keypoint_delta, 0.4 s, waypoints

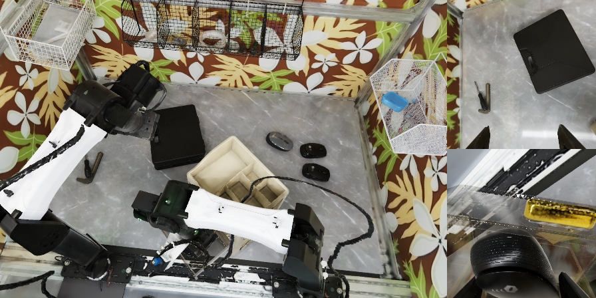R -51 734 177, 12 99 1, -74 8 67, 69. L -209 583 426, -13 84 53, 96 23 -15, 66. Camera 887, 2 86 52, 100 -3 0

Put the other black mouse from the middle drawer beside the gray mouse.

R520463481451508533510494479 L500500500504502499496499501
